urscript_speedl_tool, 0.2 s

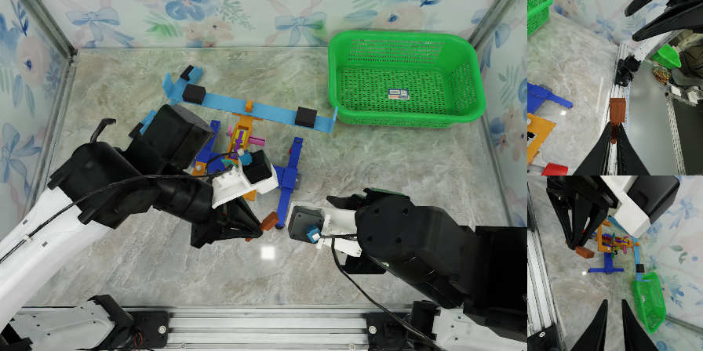R 91 481 155, -45 68 58, 25 -53 81, 19. L -20 539 142, 76 62 -21, 9 -42 -90, 9. Camera 844, -1 92 39, 100 1 0

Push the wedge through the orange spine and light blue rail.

speedl(in_tool([0.033, -0.021, 0.006, 0.07, 0.03, -0.69]), a=5) # right
rq_move(200) # right
speedl(in_tool([-0.001, -0.002, 0.001, 0.00, 0.00, 0.00]), a=5) # left
rq_move(255) # left
